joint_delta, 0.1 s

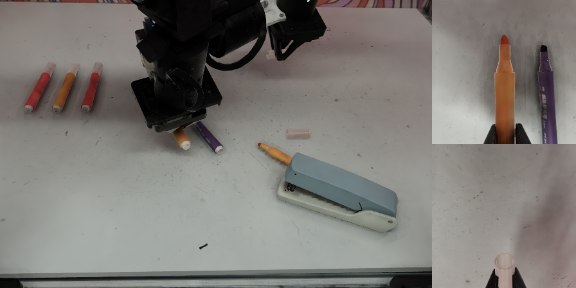R joints 26 114 91 -53 4 -77, 394 -122 85, 23 4 -97, 95 22 24, 14. L joints -53 106 70 -46 -19 -77, 256 50 45, 33 10 -94, 42 -91 5, 14. Camera -142 9 411, 70 -4 -71, -2 -100 3

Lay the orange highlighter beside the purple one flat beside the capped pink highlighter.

R500500500500500500486 L540415429612573690486
